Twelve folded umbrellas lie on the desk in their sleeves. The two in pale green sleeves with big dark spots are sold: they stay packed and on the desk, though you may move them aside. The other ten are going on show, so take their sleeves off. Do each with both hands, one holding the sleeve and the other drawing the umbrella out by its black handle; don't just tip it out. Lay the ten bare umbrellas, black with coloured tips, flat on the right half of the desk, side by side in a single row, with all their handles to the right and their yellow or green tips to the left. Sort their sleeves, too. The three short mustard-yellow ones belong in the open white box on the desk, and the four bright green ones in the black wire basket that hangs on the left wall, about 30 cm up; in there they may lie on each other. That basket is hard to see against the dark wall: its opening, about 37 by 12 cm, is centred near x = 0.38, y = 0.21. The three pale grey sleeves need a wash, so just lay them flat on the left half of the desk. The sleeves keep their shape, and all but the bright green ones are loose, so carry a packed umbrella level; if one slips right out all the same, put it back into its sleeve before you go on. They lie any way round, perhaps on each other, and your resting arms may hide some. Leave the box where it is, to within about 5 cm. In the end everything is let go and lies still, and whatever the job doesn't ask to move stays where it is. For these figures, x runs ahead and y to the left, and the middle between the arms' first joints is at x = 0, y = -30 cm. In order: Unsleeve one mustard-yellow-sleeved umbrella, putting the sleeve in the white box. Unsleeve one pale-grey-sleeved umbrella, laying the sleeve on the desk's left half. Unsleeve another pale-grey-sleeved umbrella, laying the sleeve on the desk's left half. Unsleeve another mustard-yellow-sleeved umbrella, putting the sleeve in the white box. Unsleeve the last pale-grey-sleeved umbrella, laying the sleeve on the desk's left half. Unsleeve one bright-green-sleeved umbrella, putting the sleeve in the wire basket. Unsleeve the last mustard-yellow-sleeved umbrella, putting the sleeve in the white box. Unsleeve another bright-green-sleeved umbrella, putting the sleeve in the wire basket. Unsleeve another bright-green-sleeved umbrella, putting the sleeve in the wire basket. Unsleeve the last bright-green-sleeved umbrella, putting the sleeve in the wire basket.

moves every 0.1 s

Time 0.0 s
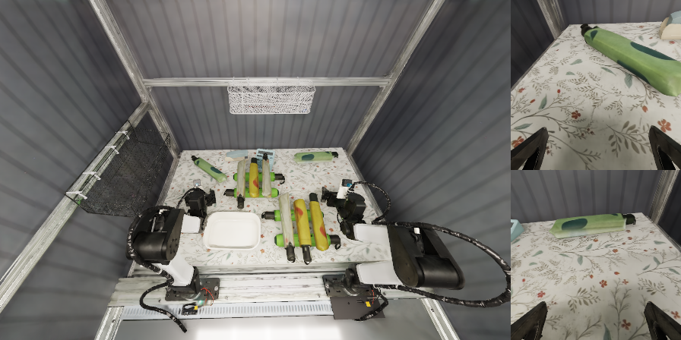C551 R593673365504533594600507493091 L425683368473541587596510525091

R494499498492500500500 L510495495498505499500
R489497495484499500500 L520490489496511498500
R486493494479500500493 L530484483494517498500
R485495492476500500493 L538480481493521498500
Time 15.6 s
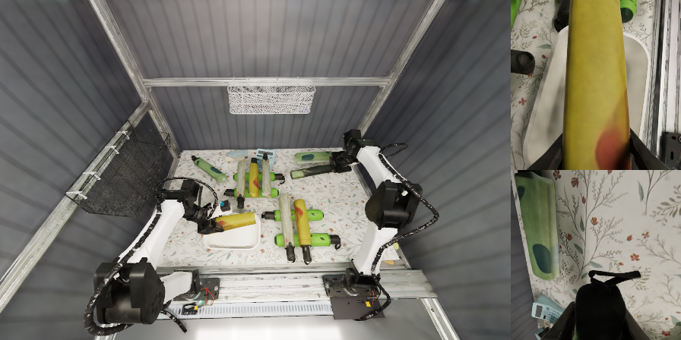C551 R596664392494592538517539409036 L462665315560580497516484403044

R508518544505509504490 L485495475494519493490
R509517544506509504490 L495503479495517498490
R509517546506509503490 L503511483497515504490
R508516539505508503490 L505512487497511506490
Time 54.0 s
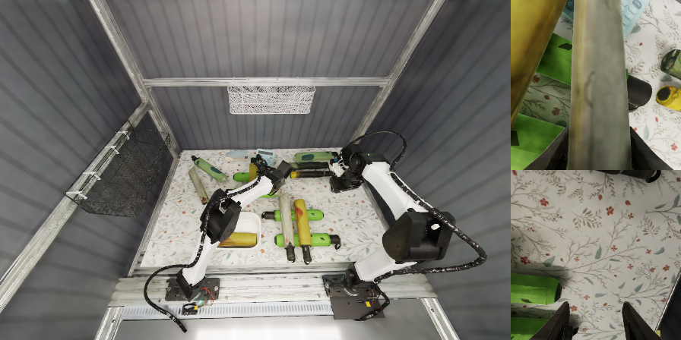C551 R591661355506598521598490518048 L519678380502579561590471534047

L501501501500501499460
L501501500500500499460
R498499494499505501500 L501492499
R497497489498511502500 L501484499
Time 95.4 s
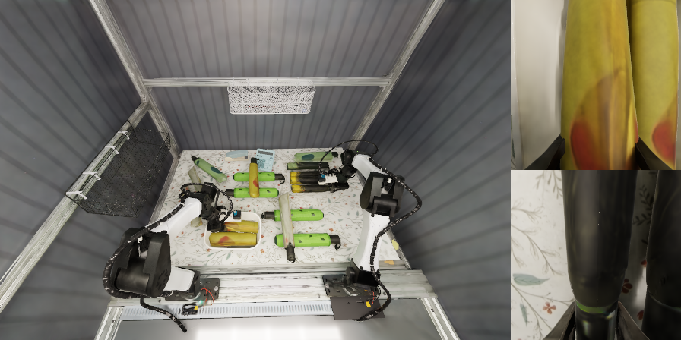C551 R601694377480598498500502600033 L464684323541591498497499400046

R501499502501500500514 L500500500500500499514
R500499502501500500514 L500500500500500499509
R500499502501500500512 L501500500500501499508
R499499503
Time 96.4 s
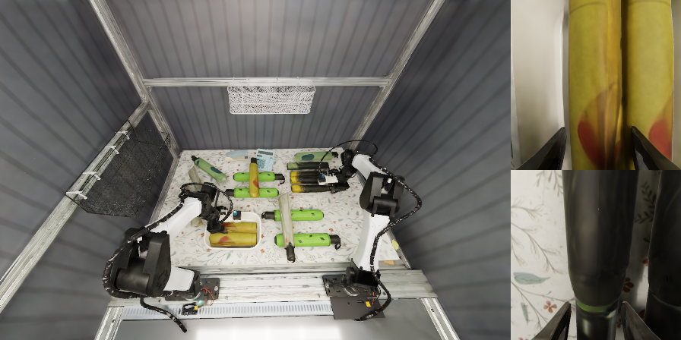C551 R601694377481598498500502600046 L464683322541591496496498400055

R499488503 L497456503
R499487503 L496454502502498500500
R499485502 L507458501502493500500
R498483501 L519466499502488500500
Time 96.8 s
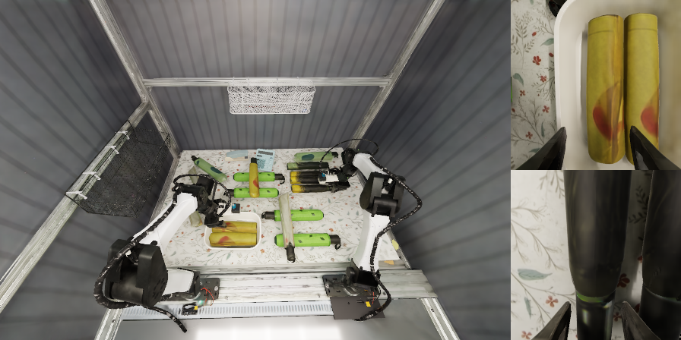C551 R601692377481598498500502600046 L465671325542591502499502400055

R498483501 L523473499502487500500
R498479501 L530479504504482501500
R499476501 L532484511506478502500
R499478500 L528488515507478502500
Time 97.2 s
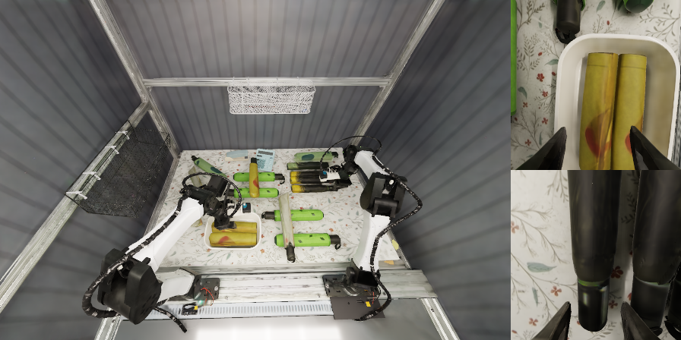C551 R601687378481598499500501600046 L476666322541591506507503400055

R496477499 L530489519510476502505
R493476497499501501500 L532488522511474502505
R493478497 L528488522511476502500
R490478496499503501500 L531487523512475501500
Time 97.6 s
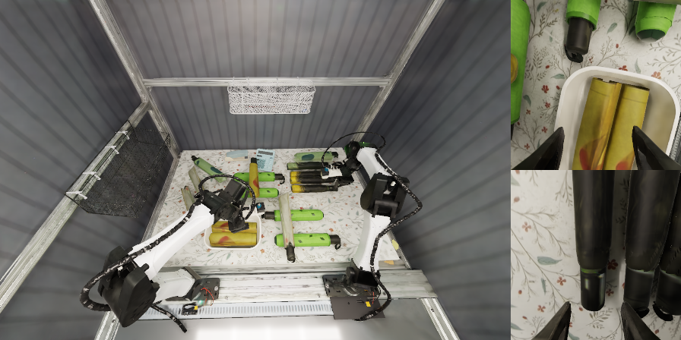C551 R601681378481598500500501600046 L487666322536592516522509403059

R485479495499504502500 L534486527513473502500
R484482496499503502500 L531486527512475501500
R480483496500504502500 L535485527513475501500
R478484496500505503500 L534484528513473501500
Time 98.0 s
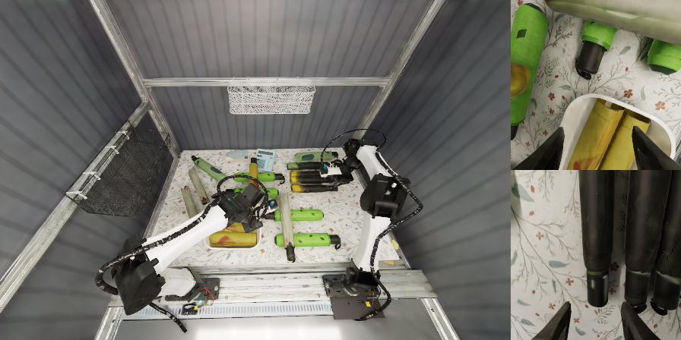C551 R598676377481598500503501600046 L498665324528592528537516409059

R479487496500505503500 L531484526513476501500
R477490495499506503500 L534485524513476501506
R475493493499507504500 L534485523513474502506
R477495494498506503500 L529486522512476502500
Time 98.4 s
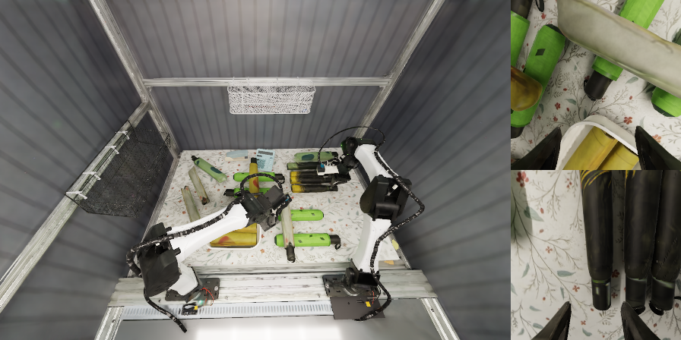C551 R592673375480598500507501600046 L511663327520590539551524418065

R476494496500506504500 L530487520511476503500
R476492498501507503500 L528488518511475505500
R478494498501507503500 L525488518510477505500
R477493500501507503500 L524498516510480504500
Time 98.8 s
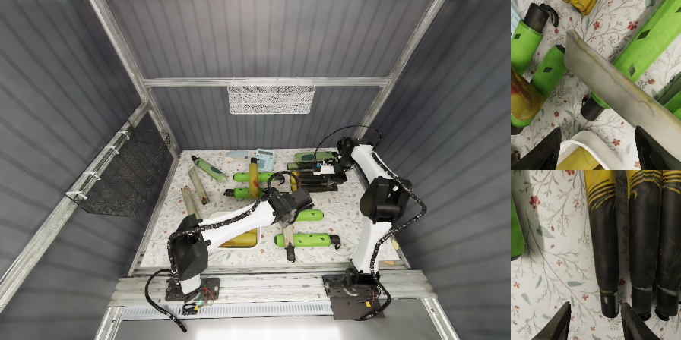C551 R587671373479598501511502599046 L524661330510588546563530429065

R477493501502507504500 L522507513508482505500
R478495500501506504500 L524511514508484505500
R474493499501507504504 L515507513507473495500
R471491499502508504500 L502500511506462485500
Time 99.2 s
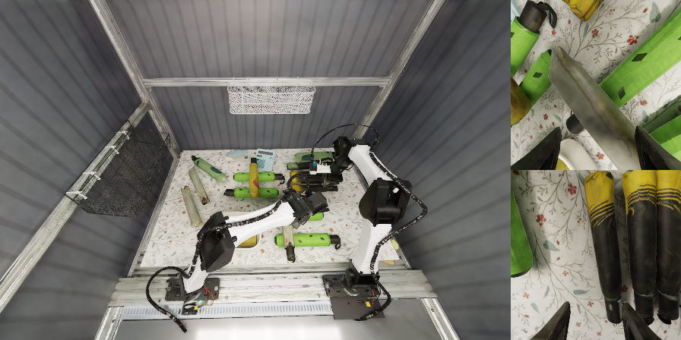C551 R581669371478598502516502599048 L532666332502588548574531440065

R470491498502508504500 L495493509506456478500
R472491498502508504500 L497490510507456477500
R477493501502507504500 L498490510507460479500
R484496503501506503500 L498490510507471485500
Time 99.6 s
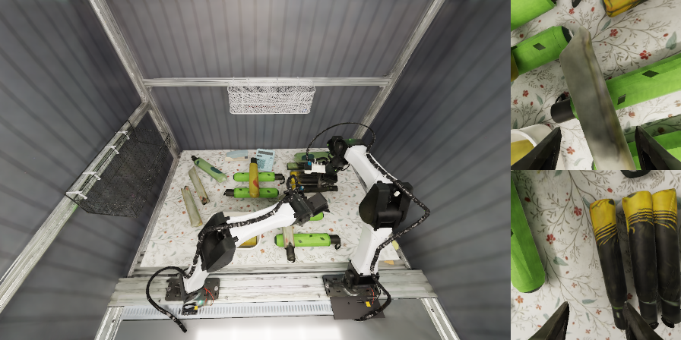C551 R574666369477597504522501598049 L532667331501587549595515472065

R486498503501505503500 L498490510507477489500
R486498502501504503500 L498490510507482492500
R485497502501504503500 L498490510507484493500
R484496502502503503500 L499491510506485493500
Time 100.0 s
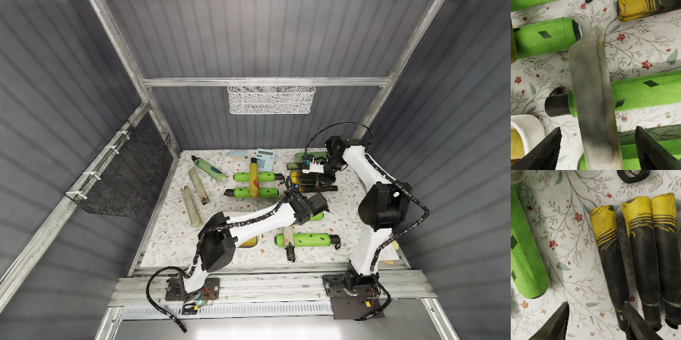C551 R572665369477597504525502597049 L532666331500587549599507487065

R484496502502503503500 L499490509506486494500
R485496502502503503500 L499490510507486494500
R487497503502503503500 L498491510507489496500
R490498503502502503500 L498492509506492498500
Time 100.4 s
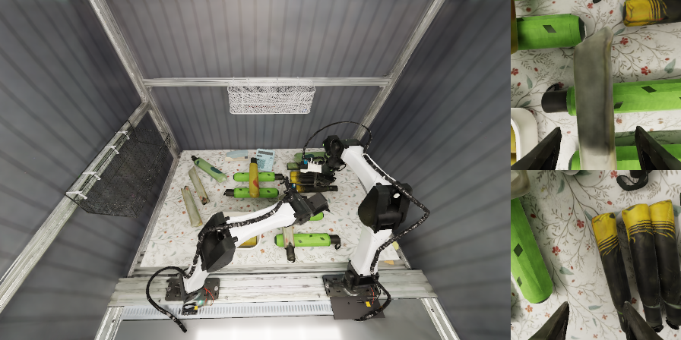C551 R569664369477597505527501596049 L532666331501587549600502496065

R492500503501502503500 L498492509506495499500
R493500504501501502500 L498492509506496500500
R493500504 L498492509506496500500
R493500504 L498492509506496500500
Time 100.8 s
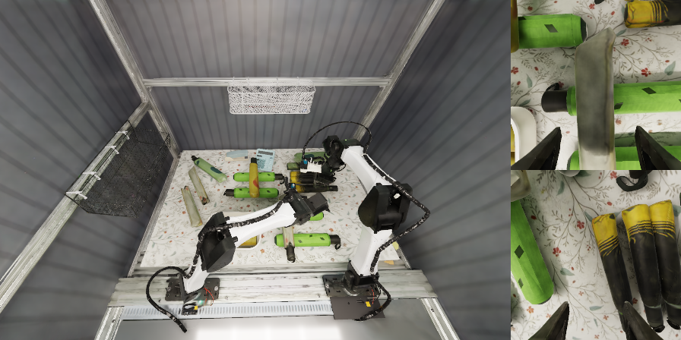C551 R569664368476597505528501596049 L532666332500587550600501498065

R494500504 L498492509506497501500
R496500503 L499494507505498501500
R498500503 L499497504503499501500
R499501502 L499501502
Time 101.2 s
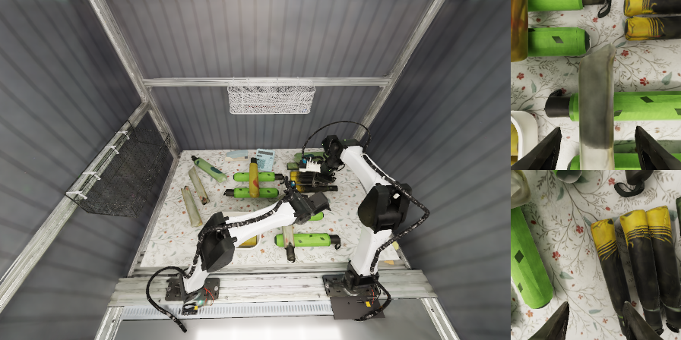C551 R568664369475597506528501596049 L532663334499584554600501500065

L499502500
L500503499
L500503499
L500503499
L500503499
L500502499
L500502499
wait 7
L500507503
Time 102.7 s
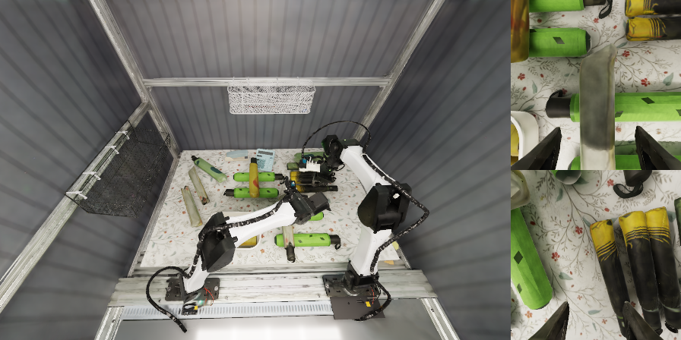C551 R567664370475597507528501596049 L532664334499584554600501500065

L499512507
L499524515
L499533523500499500500
L500536526
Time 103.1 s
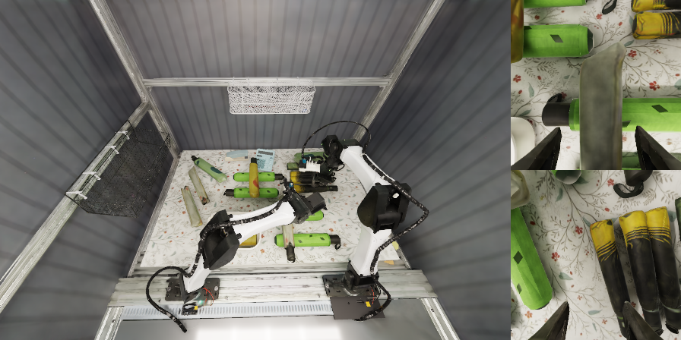C551 R567664370475597507528501596049 L530671337496585553600503502065

L502533525
L504523519500501497500
L506514515501502496500
L506507511501502496500
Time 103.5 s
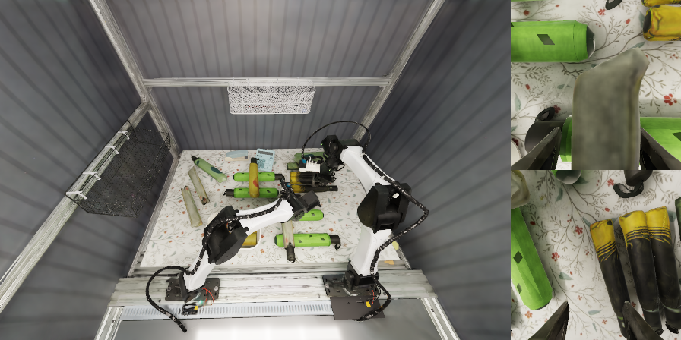C551 R567664370475597507528501596049 L530679342496585553600503502065

L504506508501501497500
L503504506500501498489
L501504505500501499489
L500504504500501499493
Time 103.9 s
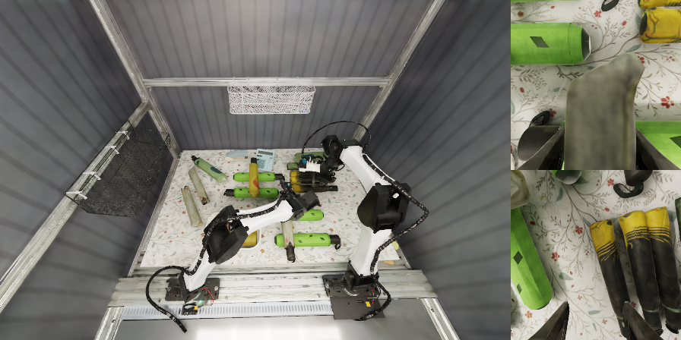C551 R567664370475597507528501596049 L531679343498584554600502502054

L500503504
L500502503
L500501503
L500501503500500500460
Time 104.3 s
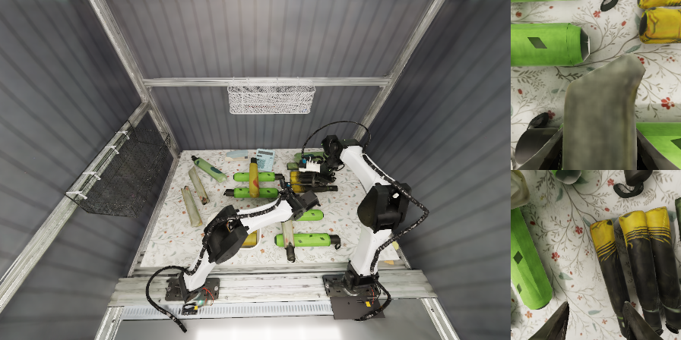C551 R567664370475597507528501596049 L531680344498584554600501501049

L500500502500500500460
L500500501500500500460
L500500501500500500460
L500500501500500500460
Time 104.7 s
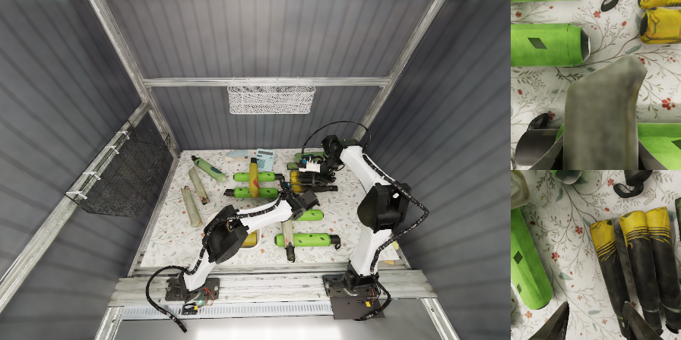C551 R567664370475597507528501596049 L531680344498584554600501501042

hold
L500492501
L500484501
L500469501
L501454501
L502449500
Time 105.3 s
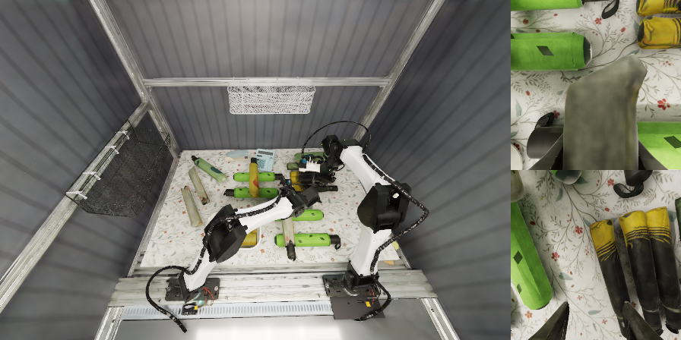C551 R567664370475597507528501596049 L531674345498585553600502501042

L496447502501498498490
L488450503500496499490
L484451505499495498490
L476461513500491495490
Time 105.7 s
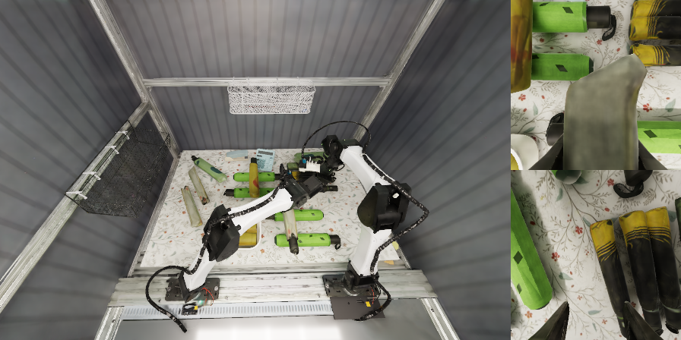C551 R567664370475597507528501596049 L530662348498584554600500504042

L468474518500488494490
L464482519500486493490
R495498498500502501500 L463479521502485490490
R490496497500503501500 L466472522505484487490
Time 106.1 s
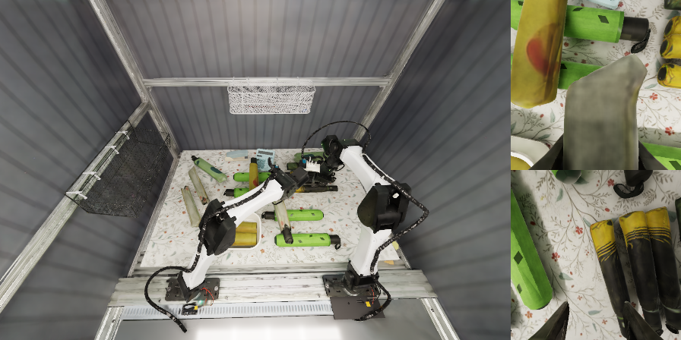C551 R567664369475597506528501596049 L518665356490586550598501518042

R486494496500504501500 L472468522507485485490
R478490494501506502500 L474467525509485484490
R472486492502509502500 L473470526509484485490
R469483492503511503500 L474472526509485485490
